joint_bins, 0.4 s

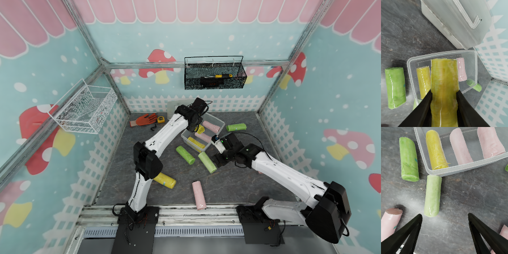R joints 36 76 56 -42 1 -1, 266 -122 134, 40 25 -88, 58 -81 3, 84. L joints -38 125 130 -67 -14 -81, 441 20 201, 50 -8 -86, 63 -65 43, 36. Camera -54 42 797, 62 -1 -78, -1 -100 0

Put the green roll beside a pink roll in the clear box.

138 117 114 131 131 141 232 124 143 147 120 125 117 65
